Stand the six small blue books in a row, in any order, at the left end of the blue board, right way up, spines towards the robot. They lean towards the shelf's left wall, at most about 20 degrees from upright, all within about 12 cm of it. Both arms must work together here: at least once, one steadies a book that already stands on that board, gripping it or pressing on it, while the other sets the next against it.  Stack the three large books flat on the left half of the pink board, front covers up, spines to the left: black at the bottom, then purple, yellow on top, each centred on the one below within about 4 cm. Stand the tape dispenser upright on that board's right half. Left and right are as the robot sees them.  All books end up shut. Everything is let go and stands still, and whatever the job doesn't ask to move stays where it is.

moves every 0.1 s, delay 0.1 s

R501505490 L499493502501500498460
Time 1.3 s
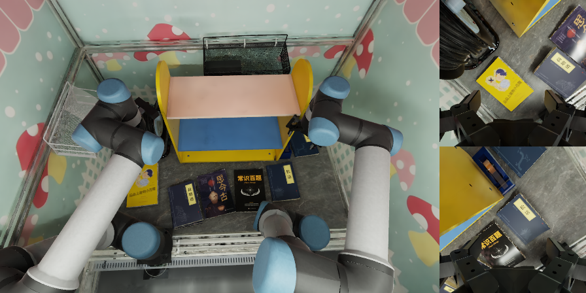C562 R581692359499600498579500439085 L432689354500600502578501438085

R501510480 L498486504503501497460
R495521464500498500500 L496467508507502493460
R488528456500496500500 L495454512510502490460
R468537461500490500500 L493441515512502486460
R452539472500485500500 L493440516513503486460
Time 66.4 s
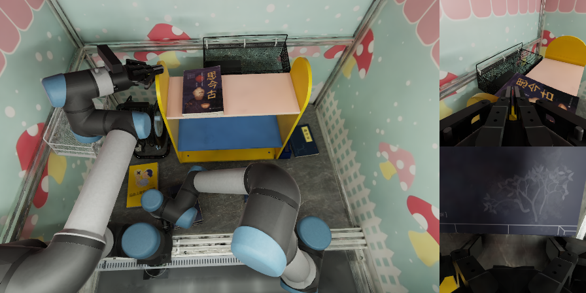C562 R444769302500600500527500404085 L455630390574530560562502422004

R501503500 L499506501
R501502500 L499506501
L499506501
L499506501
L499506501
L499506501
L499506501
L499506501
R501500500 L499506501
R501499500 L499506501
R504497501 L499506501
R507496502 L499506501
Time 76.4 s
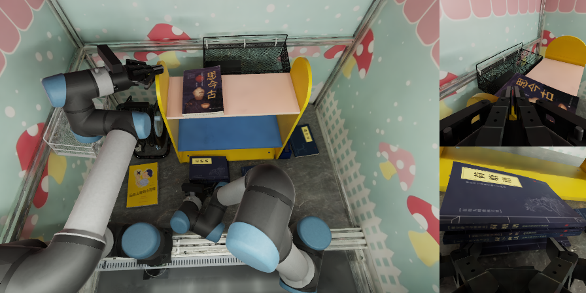C562 R489761341534558574593467484085 L455630390574530560562502422004

R504489508490483470500 L499506501
R501490514491471473500 L499506501
R495492517490461473492 L499506501
R493493515490462474492 L499506501
R494497509493474481492 L499506501
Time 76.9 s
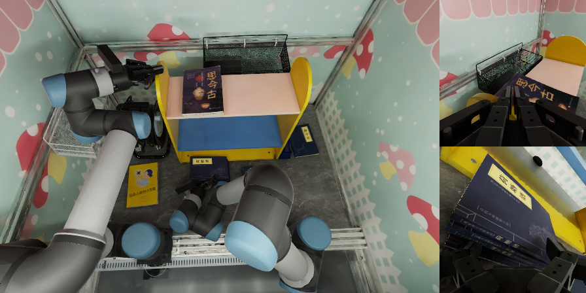C562 R488756346526554580568431525077 L455630390574530560562502422004

R494499507493473481488 L499506501
R491501505492470479488 L499506501
R489502506490463474479 L499506501
R490503504490465476490 L499506501
R494504503492472480485 L499506501
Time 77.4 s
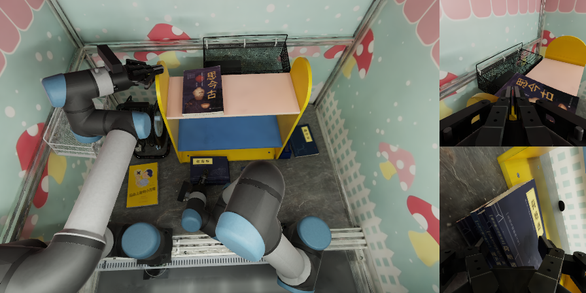C562 R483756348505558581522420556055 L455630390574530560562502422004

R496504502494476483494 L499506501
R499502499497487491460 L499506501
R500501496499495496460 L499506501
R502497497500501500460 L499506501
R501493501500501500467 L499506501
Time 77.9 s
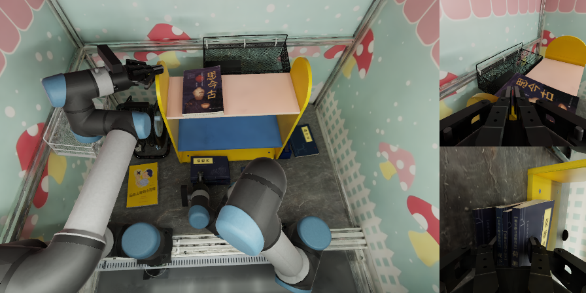C562 R482757347497562578498421562030 L455630390574530560562502422004

R501485504499500500470 L499506501
R501480505499500500473 L499506501
R501474506500500500473 L499506501
R501474507500500500475 L499506501
R501482505500500500477 L499506501
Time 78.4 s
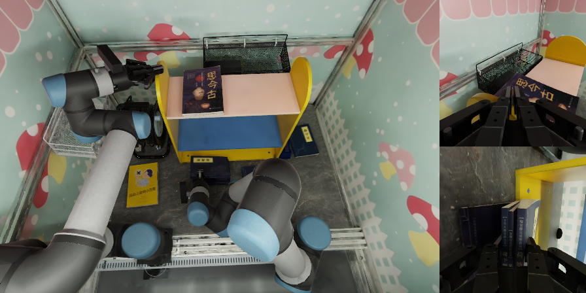C562 R482750349497562578498422562022 L455630390574530560562502422004

R501491503500500500479 L499506501
R501499500500500500480 L499506501
R501499500500500500480 L499506501
R501499501500500500480 L499506501
L499506501
L499506501
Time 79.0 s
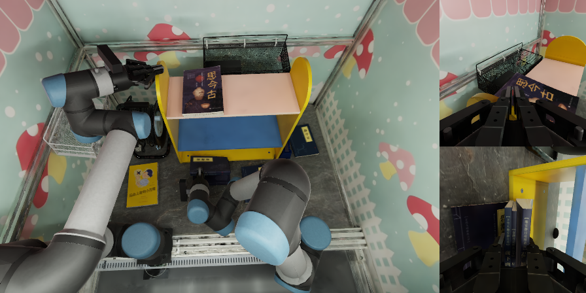C562 R482747350497563578497422563020 L455630390574530560562502422004

L499506501
L499506501
R500493496502502505490 L499506501
R501487493504504510490 L499506501
R502473484509508522490 L499506501
R503462478512511530490 L499506501
R502452474514513538490 L499506501
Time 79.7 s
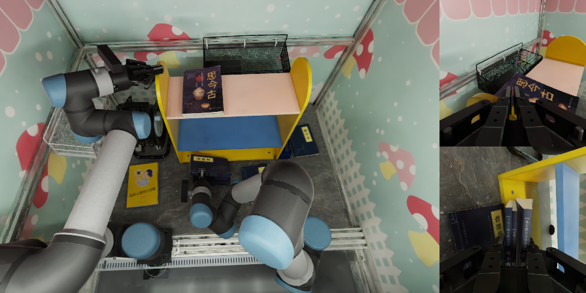C562 R483739345490554583521419555020 L455630390574530560562502422004

R500449476514514539490 L499506501
R495446481513515540490 L499506501
R490444485513516540490 L499506501
R483440492512516541490 L499506501
R479438496511516541490 L499506501
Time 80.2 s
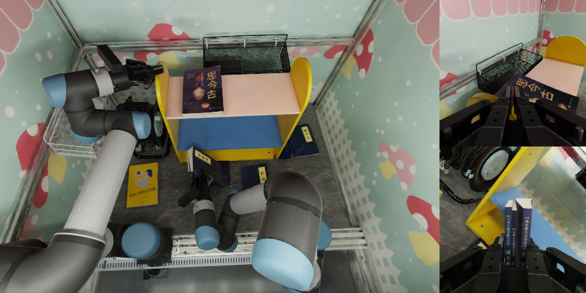C562 R481714337485529595577443530020 L455630390574530560562502422004

R477443504509515537490 L499506501
R478448509509514534490 L499506501
R482462519508511527490 L499506501
R485472525508509522490 L499506501
R490489537506505513490 L499506501
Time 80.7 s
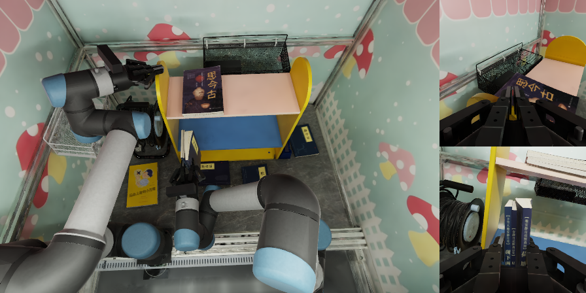C562 R472693343494512599599486507020 L455630390574530560562502422004

R493498544506503508490 L499506501
R496508552505501502490 L499506501
R497511555505500500490 L499506501
R497512552504500499490 L499506501
R498511547504500499490 L499506501
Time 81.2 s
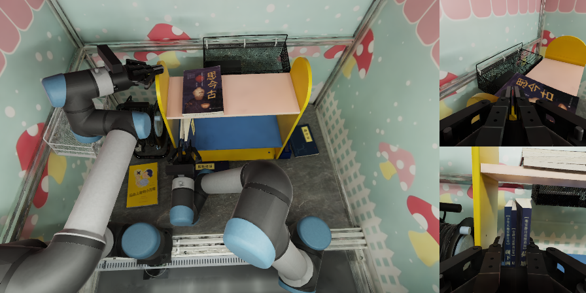C562 R469693365496503600600493504020 L455630390574530560562502422004

R497509532503500500490 L499506501
R498507523 L499506501
R498505510 L499506501
R499504505 L499506501
R499504501 L499506501
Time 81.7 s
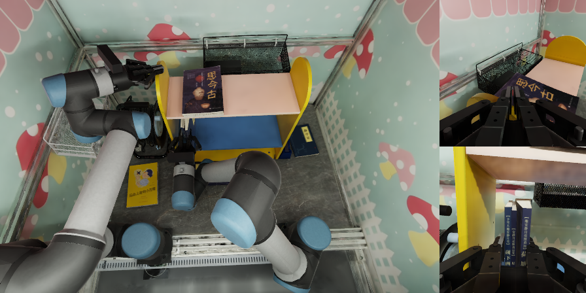C562 R469695374496500600600494504020 L455630390574530560562502422004

R499503501 L499506501
R499503500 L499506501
R499503500 L499506501
R499502500 L499506501
L499506501
L499506501
L499506501
R499501500 L499506501
R498501500 L499506501
R495502500 L499506501
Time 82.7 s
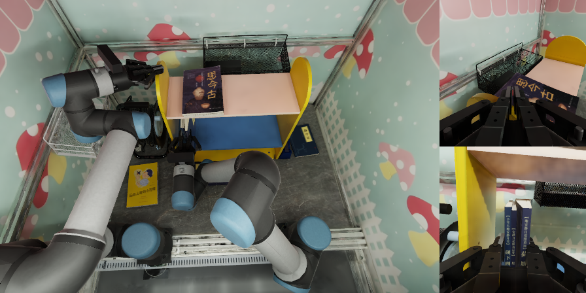C562 R468696374496500600600493504020 L455630390574530560562502422004

R494502500 L499506501
R492502500 L499506501
R492502500 L499506501
R491502499 L499506501
R492503499 L499506501
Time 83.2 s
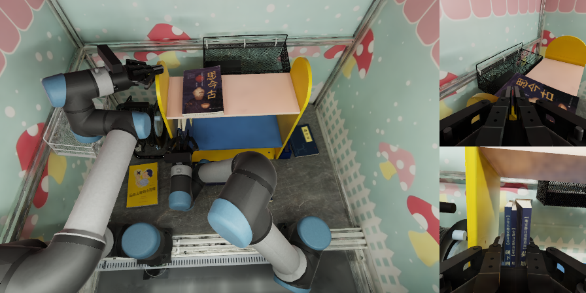C562 R465697374496500600600493504020 L455630390574530560562502422004

R493503499 L499506501
R495503500 L499506501
R497502500 L499506501
L499506501
L499506501
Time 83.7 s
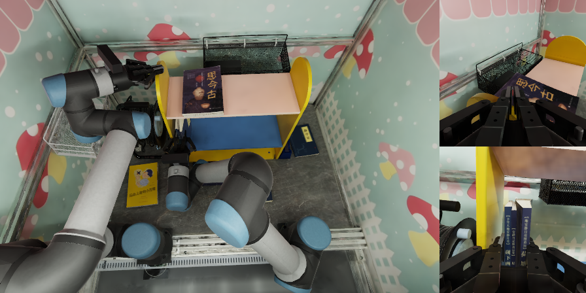C562 R463698374496500600600493504020 L455630390574530560562502422004

L499506501
L499506501
L499506501
L499506501
L499506501
L499506501
L499506501
R500500500501500499514 L499506501
R501500500 L499506501
R502500499500500500508 L499506501
R503500498 L499506501
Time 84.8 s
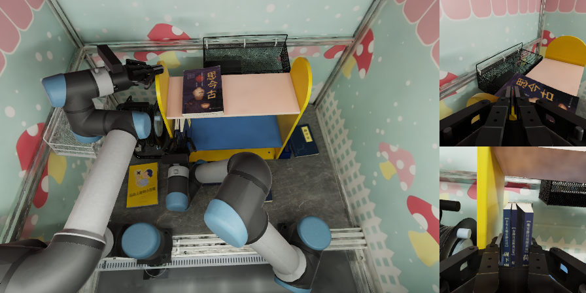C562 R463698374496500600600492504034 L455630390574530560562501422004

R501499493 L500505501
R499498489 L500505501
R495497484 L499505501
R492496482 L499505501
R492497478 L499505501
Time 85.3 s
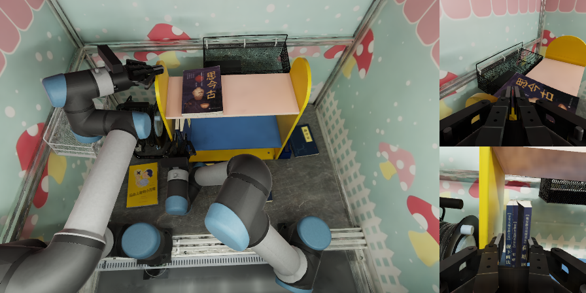C562 R462698369496501600600493504028 L455630390574530560562501422004

R493498475 L499505501
R496499474 L499505501
R498499475 L499505501
R500499482 L499505501
R500498488 L499505501
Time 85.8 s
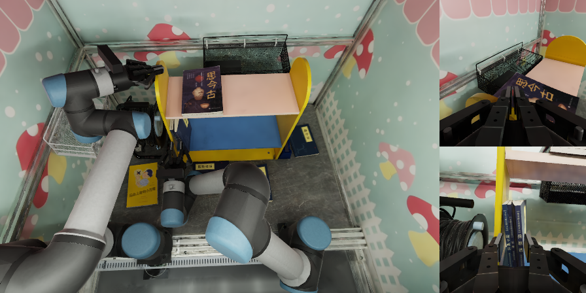C562 R460698359496500600600493504028 L455630390574530560562501422004

R501497495 L499505501
R501497498 L499505501
R502497500 L499505501
R501497500 L499505501
R501497500 L499505501
R501497500 L499505501
R501498500 L499505501
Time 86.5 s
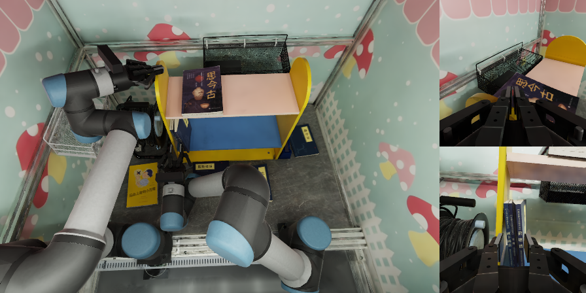C562 R460698357496500600600493504028 L455630390574530560562501422004

R501498500 L499505501
L499505501
L499505501
L499505501
L499505501
R506500492497500501500 L499507501
R512501483493500503500 L499508501
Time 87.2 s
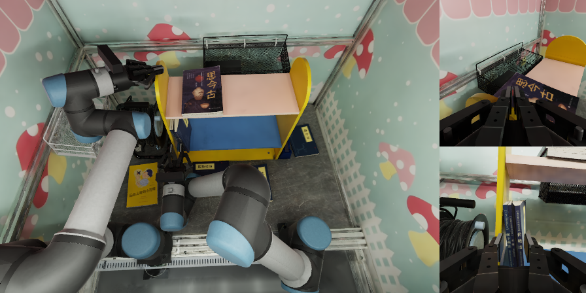C562 R461698356496501600600493504028 L455630390574530560562501422004

R522507468484500505540 L499508501
R528514460477500506540 L499508501
R529533461468500505540 L499508501
R524548469464500503540 L499508501
R520560476461500501530 L499508501
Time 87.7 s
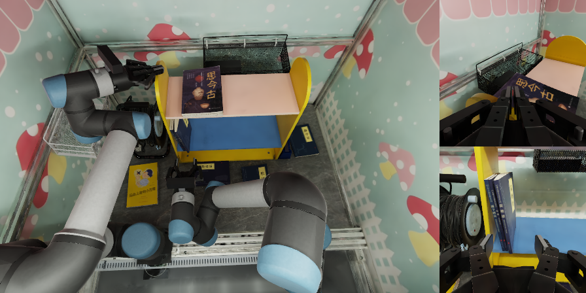C562 R472708342495538592600499505069 L455630390574529560562502422004

R520562477460501500516 L499508501
R520563482459501500500 L499508501
R520564484458501500500 L499508501
R519566490457500500500 L499508501
R517566493456500500500 L499508501
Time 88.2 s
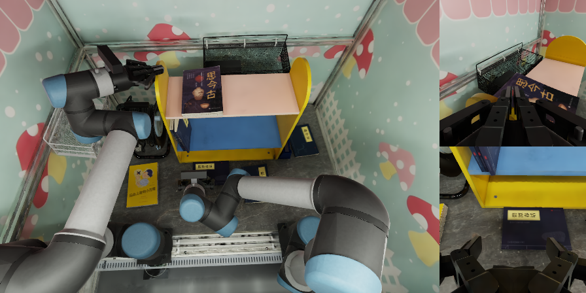C562 R480734335497582556600500505085 L455630390574529560562502422004

R515561497460500500500 L499508501
R514555498463500499500 L499508501
R510539499474500499500 L499508501
R507527500482500499500 L499508501
R503512499493500500500 L499508501
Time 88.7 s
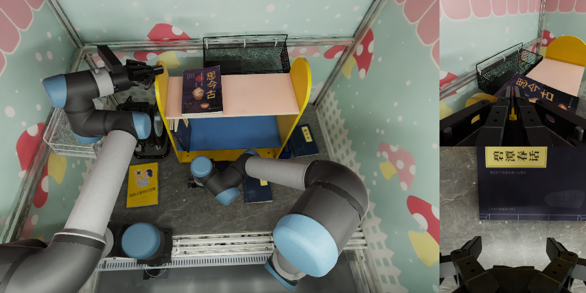C562 R487757333500600503600500505085 L455630390574529560562502422004

R501507500496500500500 L499508501
R500502499 L499508501
R500502500 L499508501
L499508501
L499508501
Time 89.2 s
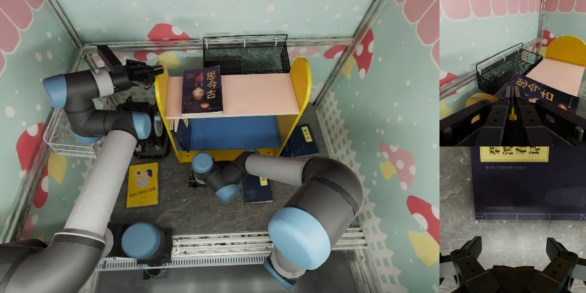C562 R487759333500600500600500505085 L455630390574529560562502422004

L499508501
L499508501
R501504500 L500508502
R502507500 L501508503
R506516500 L501508503
R509522500500499500500 L501508503
R509523502 L500507502
R506518505 L500507502
R503511508502499499500 L500507502
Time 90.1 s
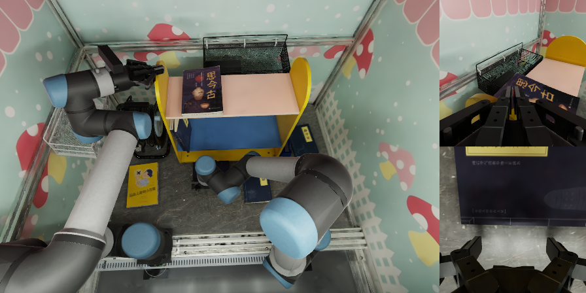C562 R490766334500600500600500506085 L455630390574529560562502422004

R501508509504499500500 L500507502
R500504507504499500500 L500507502
R500503506 L500507502
R501501503 L500507502
R500500504 L500507502
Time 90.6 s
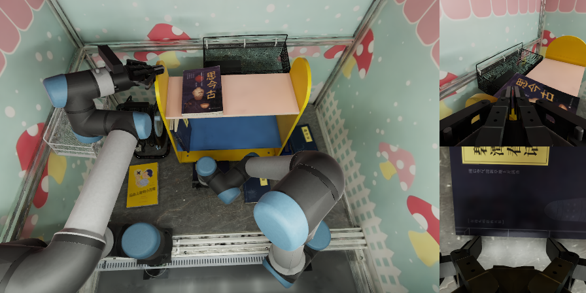C562 R490769337500600503600500507085 L455630390574529560562502422004

R500499504 L500507502
R500499504 L500507502
R500499504 L500507502
R500499504 L500507502
R500499504 L500507502
R500499504 L500507502
R500499504 L500507502
R500499504 L500507502
R500499503 L500507502
R500500503 L500507502
R500499503502499500500 L500507502
R500498502503498500500 L500507502
R500496502505498499500 L500507502
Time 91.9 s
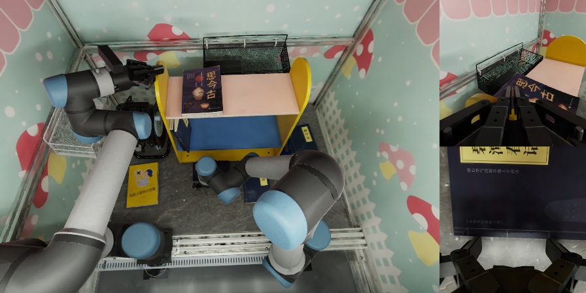C562 R490769337500600504600500508085 L455630390574529560562502422004

R500495502505498499500 L500507502
R500493503505498498500 L500507502
R500492502504498498500 L500507502
R500491503505498497500 L500507502
R500490503505498497500 L500507502
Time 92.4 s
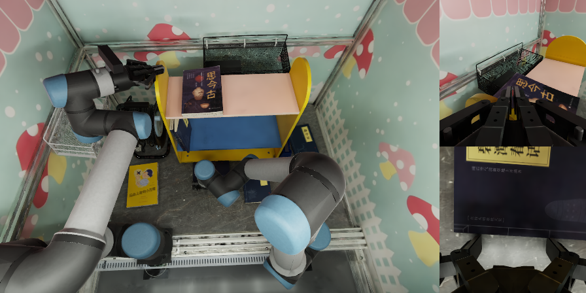C562 R490768337503600509599496511085 L455630390574529560562502422004

R500491504507499496500 L500507502
R499491505509500496500 L500507502
R499492506512502495500 L500507502
R499493507513502495500 L500507502
R499494507515503496500 L500507502
